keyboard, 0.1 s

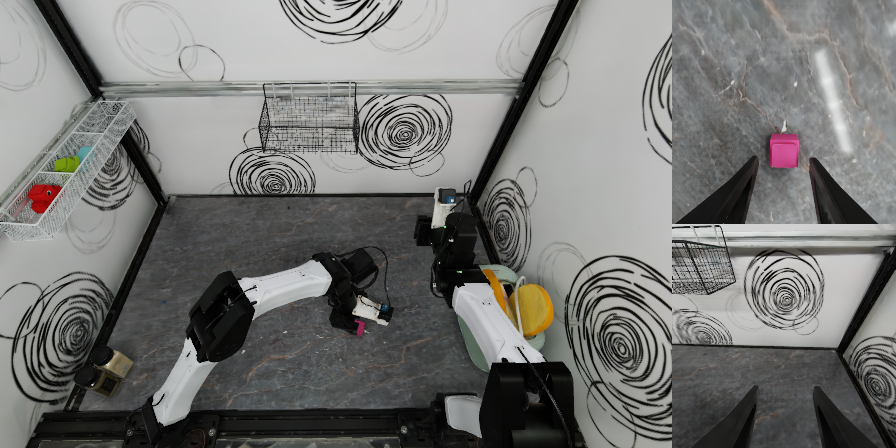R 241 616 550, -2 25 97, 100 0 2, 56. L 57 840 363, 30 95 -12, -33 -1 -95, 55. Camera 881, 0 77 64, 100 -1 0

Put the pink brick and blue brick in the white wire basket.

R> x1 L> d2 f5 s1
